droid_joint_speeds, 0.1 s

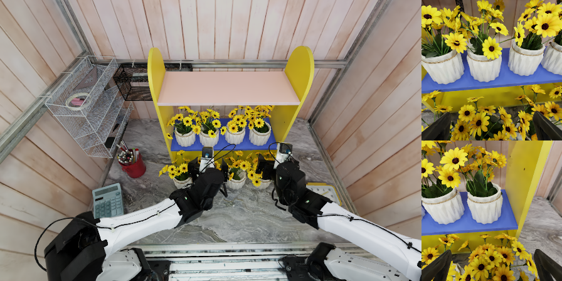R joints 37 65 34 10 38 14, 336 -185 224, 96 -5 -29, -6 -100 -3, 94. L joints -54 81 46 11 -45 -18, 326 57 224, 95 -11 -28, -11 -99 2, 93. Camera -50 61 802, 63 -1 -77, -2 -100 0

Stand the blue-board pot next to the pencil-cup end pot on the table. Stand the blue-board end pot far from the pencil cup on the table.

[-0.17, 0.19, 0.20, -0.06, -0.26, -0.06, 0.00, 0.11, 0.19, 0.32, -0.24, 0.06, -0.04, 0.00]
